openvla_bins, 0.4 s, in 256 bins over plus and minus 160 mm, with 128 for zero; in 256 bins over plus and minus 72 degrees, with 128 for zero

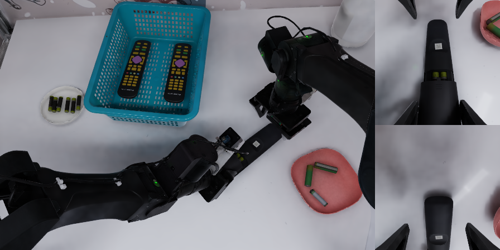R 201 -2 756, 3 48 88, 62 68 -40, 71. L 80 91 727, 62 -9 78, 61 68 -40, 49. Camera 724, -3 -47 -88

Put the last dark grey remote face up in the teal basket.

129 134 139 128 128 128 212 128 128 128 128 128 128 114
